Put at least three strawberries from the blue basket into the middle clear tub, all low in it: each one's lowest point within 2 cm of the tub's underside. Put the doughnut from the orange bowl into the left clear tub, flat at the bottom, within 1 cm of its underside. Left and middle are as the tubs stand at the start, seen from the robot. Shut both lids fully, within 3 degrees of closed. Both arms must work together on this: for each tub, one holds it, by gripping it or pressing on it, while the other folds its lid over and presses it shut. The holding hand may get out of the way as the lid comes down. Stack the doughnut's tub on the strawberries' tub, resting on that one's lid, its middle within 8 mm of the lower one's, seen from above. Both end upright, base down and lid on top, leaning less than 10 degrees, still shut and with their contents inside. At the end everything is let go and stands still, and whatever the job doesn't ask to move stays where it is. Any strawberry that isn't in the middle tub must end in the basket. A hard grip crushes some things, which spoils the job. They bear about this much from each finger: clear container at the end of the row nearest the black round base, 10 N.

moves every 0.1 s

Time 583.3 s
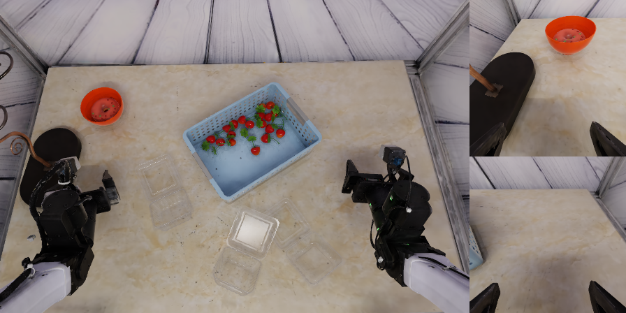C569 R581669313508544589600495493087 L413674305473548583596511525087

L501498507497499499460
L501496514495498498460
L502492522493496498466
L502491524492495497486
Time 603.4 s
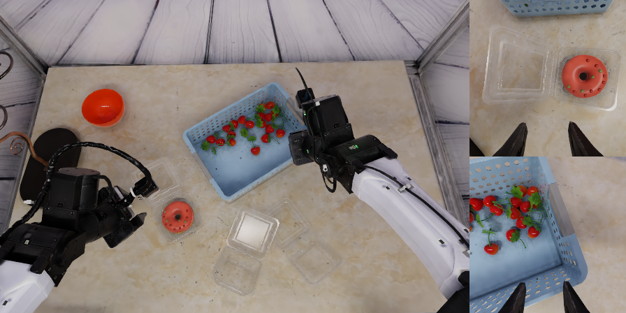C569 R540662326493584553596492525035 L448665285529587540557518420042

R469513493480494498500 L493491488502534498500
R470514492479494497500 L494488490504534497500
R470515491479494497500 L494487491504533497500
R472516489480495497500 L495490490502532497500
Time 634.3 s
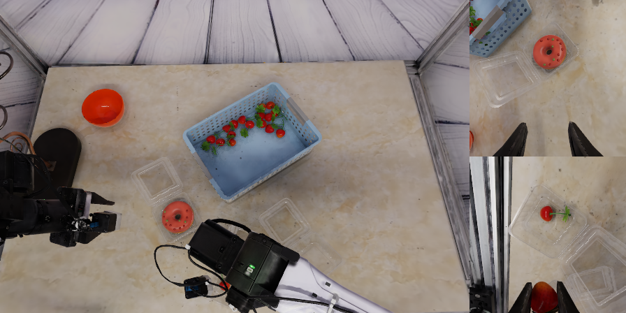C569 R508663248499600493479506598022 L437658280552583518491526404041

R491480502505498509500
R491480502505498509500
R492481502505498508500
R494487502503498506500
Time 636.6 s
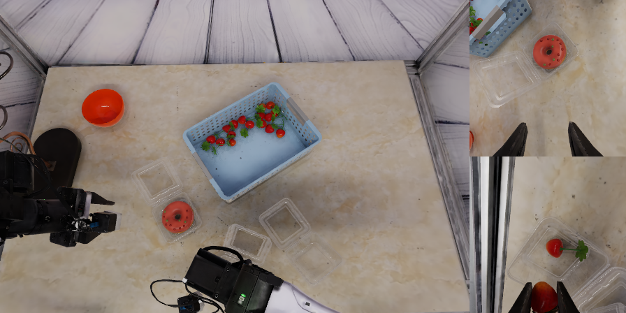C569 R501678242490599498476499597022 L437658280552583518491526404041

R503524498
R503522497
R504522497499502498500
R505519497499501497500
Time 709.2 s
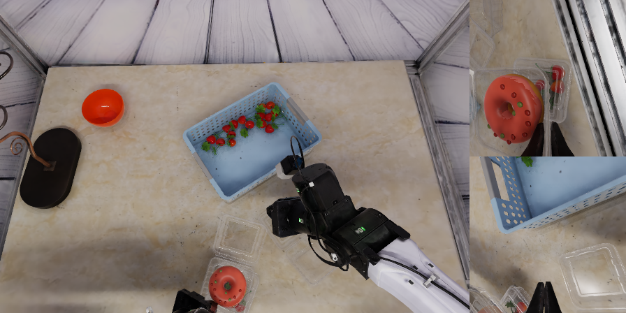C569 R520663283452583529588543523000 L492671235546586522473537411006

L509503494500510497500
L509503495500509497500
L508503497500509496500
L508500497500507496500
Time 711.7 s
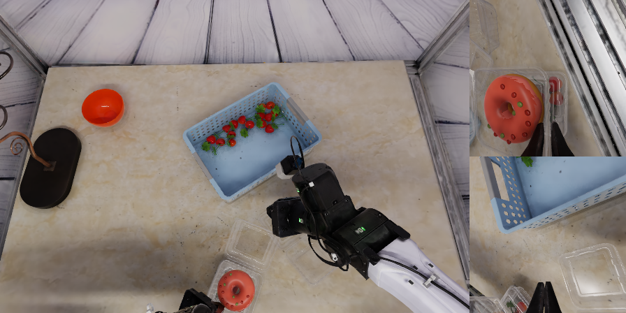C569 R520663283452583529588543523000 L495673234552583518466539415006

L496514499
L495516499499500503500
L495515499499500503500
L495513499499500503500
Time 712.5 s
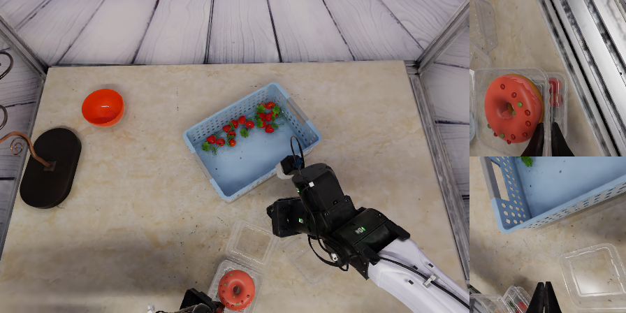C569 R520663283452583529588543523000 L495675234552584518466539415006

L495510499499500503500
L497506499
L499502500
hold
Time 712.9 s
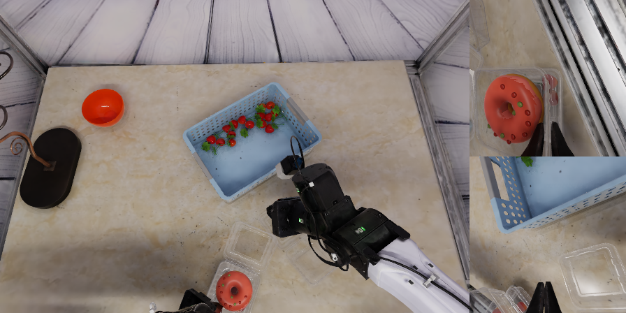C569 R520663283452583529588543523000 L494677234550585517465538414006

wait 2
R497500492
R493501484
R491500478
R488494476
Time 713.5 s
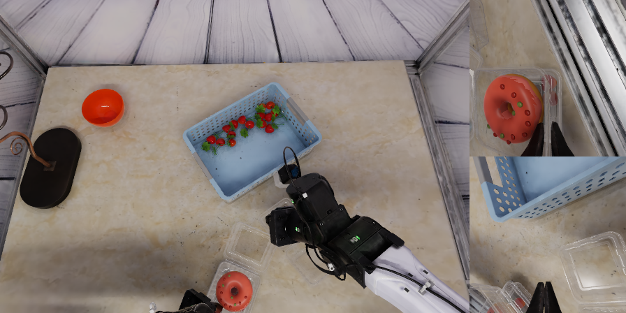C569 R520666279454585528589541522000 L494677234550585516464538415006

R487483478503501503500
R487481473
R488479469
R490475469
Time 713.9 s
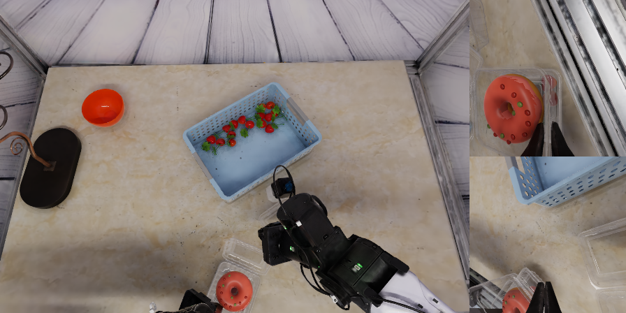C569 R515662271452583528587543524000 L494677234550585516464538415006

R490475468
R488475469
R486476469501503501500
R486477470501504502500
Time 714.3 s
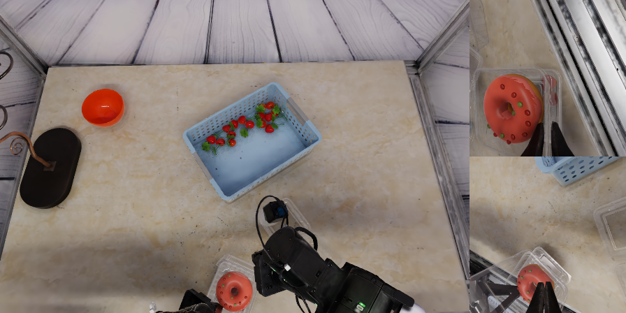C569 R511657257453585525588541525000 L494677234550585516464538415006

R486482471502504502500 L500500500500499500512
R487487472502505503500 L500500500500499500512
R491489483502505503500 L500500500500500500507
R496491492502505502500
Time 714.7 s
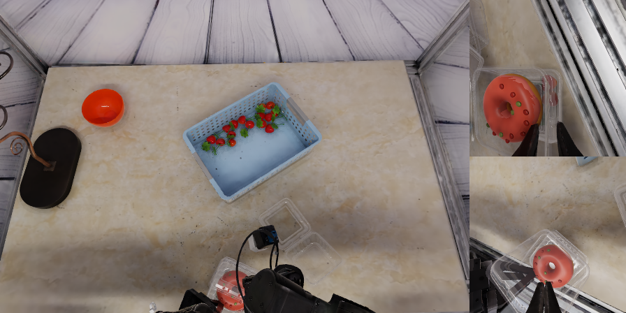C569 R507656247453584525587542525000 L494677234550585516464538415017

R499493499502505502500 L499493499501500498500
R500493500503504502500 L498486498502500495500
R499494499502502502500 L498481497502500493500
R498495498502501502500 L496481495502500494500
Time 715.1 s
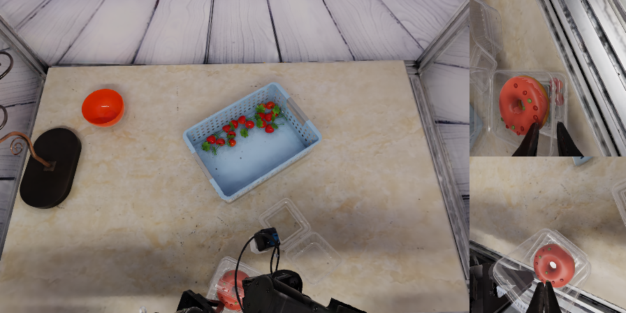C569 R507656247453584527588542522000 L495671234557580519467543416017

R498496497 L487484494
R497497496 L479486493
R497497496502501502500 L470486497496500504500
R496497496503501502500 L464486501493501506500
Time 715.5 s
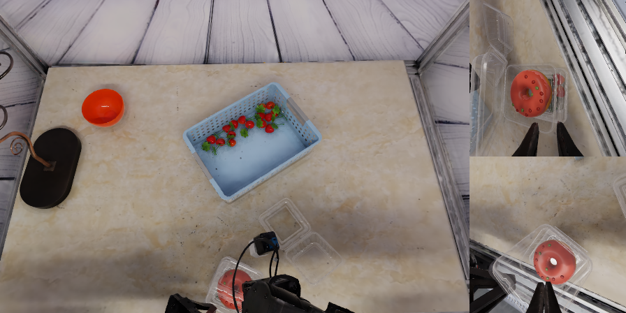C569 R507657245454585526589541522000 L490665234559578520470544415017

R494502493503501503500 L462489508491502506500
R492507490503501503500 L464490509489506505500
R491510489502501503500 L467495510489509505500
R490509491503502504500 L472498509488511504500
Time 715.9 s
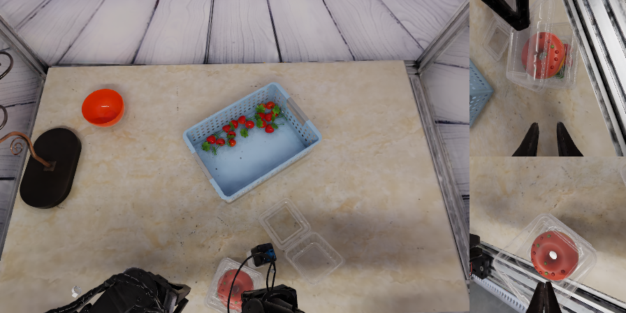C569 R506661241455585526589540523000 L479663242555581519474538411017

R490503497503502504500 L485498499491512502500
R491504499503502503500 L489499498491513500500
R492503500502502503500 L490497497492512499500
R493504499502502503500 L489494504493509499500
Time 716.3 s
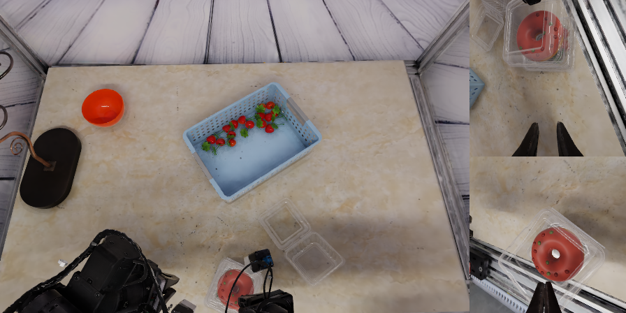C569 R505663239454585527588541523000 L472664246553584509469529409017

R494503499502502503500 L494493500495508498500
R493503500502501503500 L499494493495508498500
R492504500502501502500 L502494490496506498500
R492505501502501502500 L503494491496505498500
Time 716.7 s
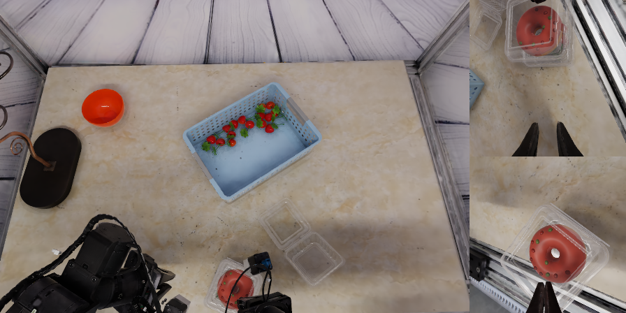C569 R504666238454585527588541522000 L470664248553585506466528410017

R492505501503501502500 L503494492496504498500
R493505501502501502500 L503494493496503498500
R493505501 L503495493496502498500
R493505501 L502496494497502498500
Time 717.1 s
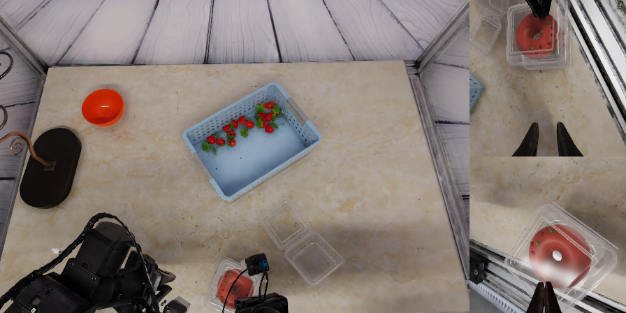C569 R503668238454584528588541522000 L471663247554584503464527411017

R493505501 L501498495
R493502501 L500499497
R495501501
R497501501
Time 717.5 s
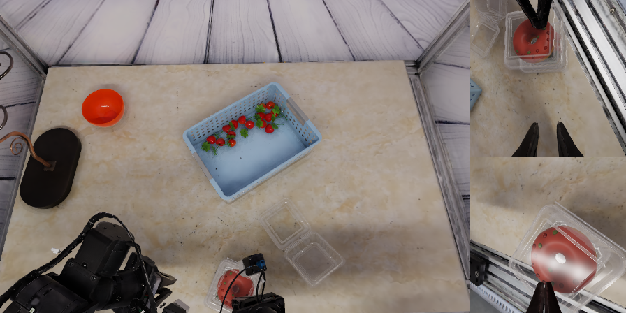C569 R502669238453584528588542522000 L471662246555583501463526411017

R498501500
R498501500
R498501500
hold
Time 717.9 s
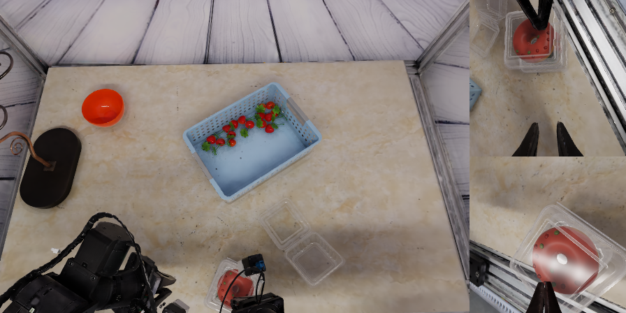C569 R501669238452583529588543522000 L471662246555583501463525411017

hold
hold
hold
hold
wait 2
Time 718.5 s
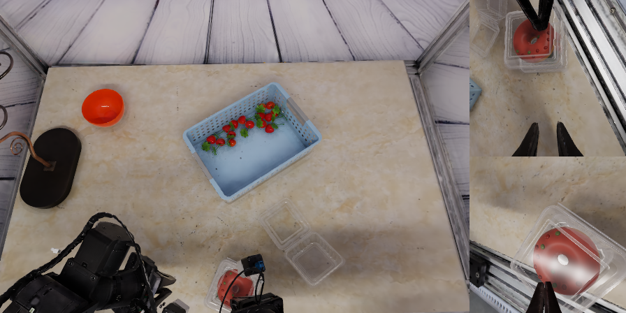C569 R501669238452583529588543522000 L471662246555583501463525411017

R500494500 L500500501500500500540
R499487501 L500500501500500500540
R502474501500500500540 L500500501500500500540
R504461501500500500540 L501499500501500500530
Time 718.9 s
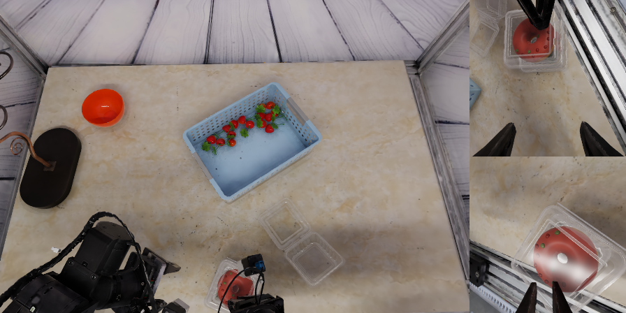C569 R501667238454584529588541522026 L471663246555584501463525410073

R518459502501500501540 L501499500501500500520
R532464502501500501540 L501499500501500500506
R537473502501499501540
R540480502500499499522
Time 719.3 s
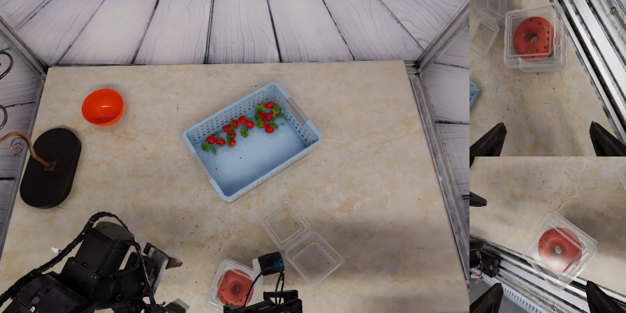C569 R508656239451581531587544522083 L471663246555584501463525410086

R539488500499498497505
R537491498498497497500
R531491497499497498500
R526493497499497499500
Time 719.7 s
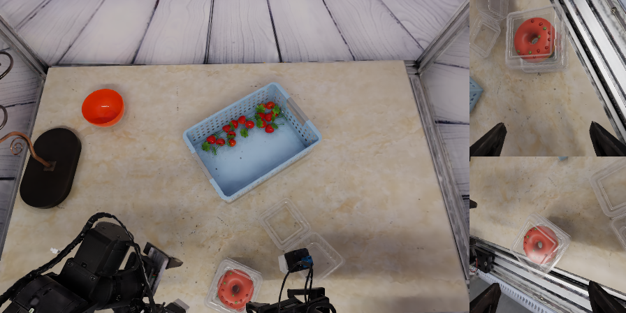C569 R517654240452582531588543521085 L471662246555583502463526411086

R521493496499497499500
R517494497499497499500
R514494498499497500500
R512494498
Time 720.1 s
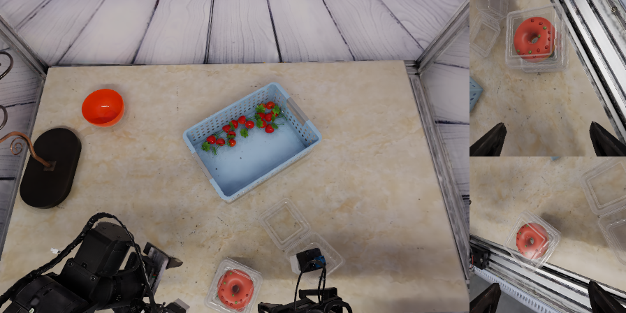C569 R523653240453583530588542521085 L471662246555583502463526411086

R511493498
R511493497
R511493498
R508494498
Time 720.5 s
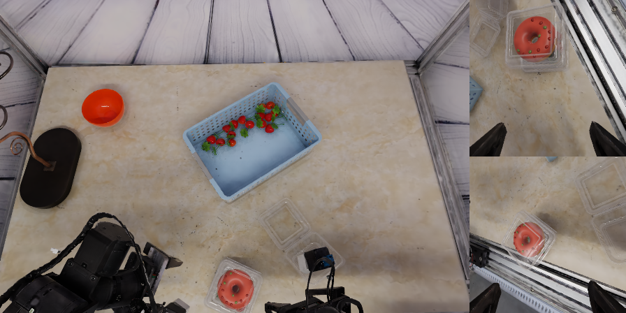C569 R526652240453583530588542521085 L471662246555584502464526411086

R505495498
R503495497
R502495498
R502495498
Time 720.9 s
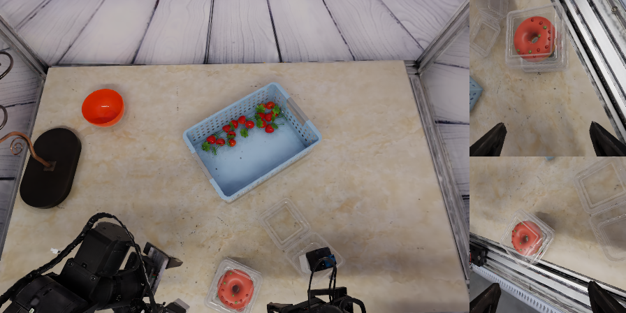C569 R527652240454584529588541522085 L471662246555584502464526411086

R501494498
R501495499
R500496499
R499497500
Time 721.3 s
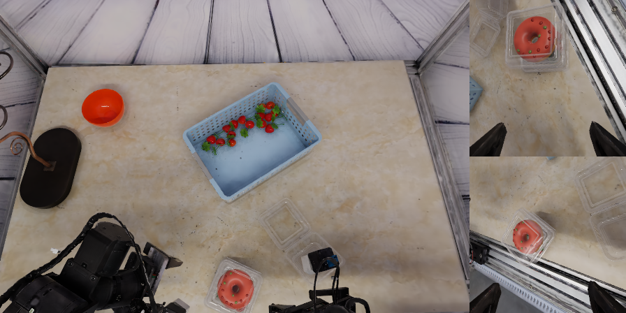C569 R527651239453583529588542523085 L471662246555584502464526411086

R499497500
R499497501
R499497501
R499497501
R499497501
R499497501
R499497501
R499497501
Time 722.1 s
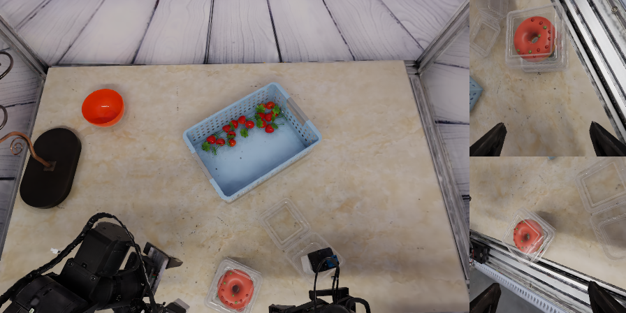C569 R527651239452583528588542523085 L471662246555584502464526411086

hold
hold
hold
hold
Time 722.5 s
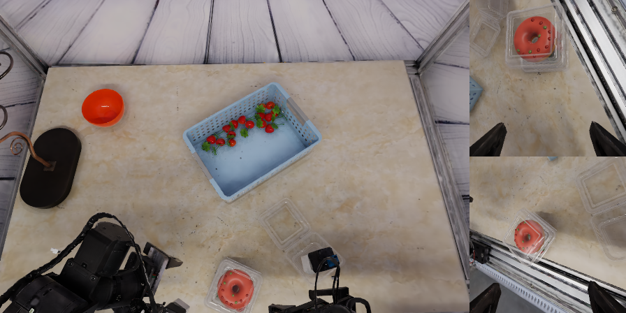C569 R527651239452583529587543523085 L471662246555584502464526411086

hold
hold
hold
hold
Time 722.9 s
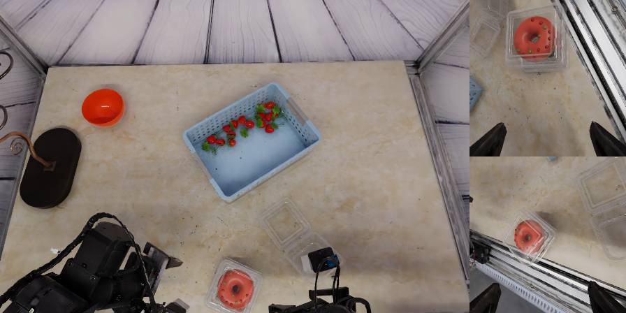C569 R527651239452583529587543523085 L471662246555584502464526411086

hold
hold
hold
hold
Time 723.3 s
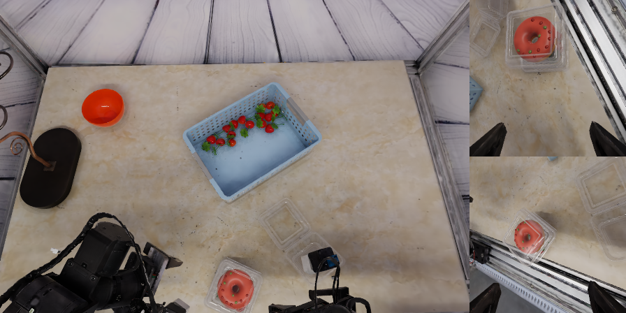C569 R527651239452583529587543523085 L471662246555584502464526411086

done
